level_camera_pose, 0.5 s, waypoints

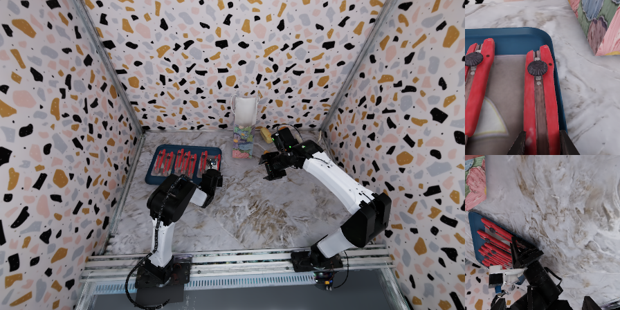R 150 674 449, -40 88 26, 27 38 -88, 60. L -68 858 558, 10 45 89, 99 -1 -10, 28. Camera 882, 2 79 62, 100 -3 0
R537668362460588526527538412060 L483714390510545589599499490028

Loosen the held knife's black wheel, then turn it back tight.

R540672352464593511534524409060 L479714392504543590600502494000
